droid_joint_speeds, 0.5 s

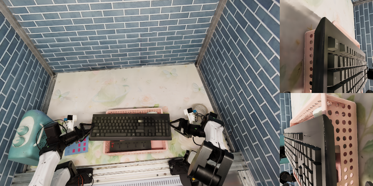R joints -34 65 31 -64 -61 -22, 183 -250 111, 42 77 -48, -5 -50 -86, 82. L joints 12 47 15 -16 59 -30, 214 205 109, 52 -76 -39, -2 -46 89, 81. Camera -119 -46 904, 57 -4 -82, -9 -100 -1

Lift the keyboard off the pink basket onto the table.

[0.24, -0.24, -0.16, 0.42, 0.00, 0.58, 0.11, -0.24, 0.03, -0.05, 0.20, -0.15, -0.20, 0.12]
